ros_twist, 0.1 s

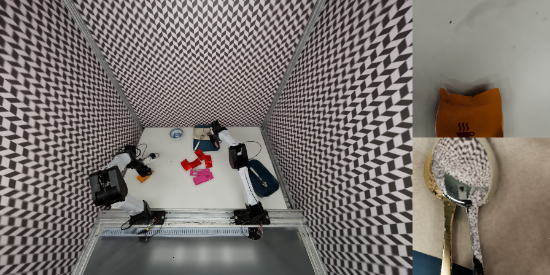R 576 -111 23, 41 13 -90, 30 -95 0, 26. L 281 376 58, 14 -15 -98, -68 -73 1, 77. Camera -112 -53 899, 63 1 -78, 0 -100 -1

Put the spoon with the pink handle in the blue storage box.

right_twist: {linear: {x: -0.019, y: -0.007, z: 0.016}, angular: {x: 0.00, y: 0.00, z: 0.00}}
right_gripper: {position: 0.027}
left_twist: {linear: {x: 0.000, y: 0.000, z: 0.000}, angular: {x: 0.00, y: 0.00, z: 0.00}}
left_gripper: {position: 0.078}
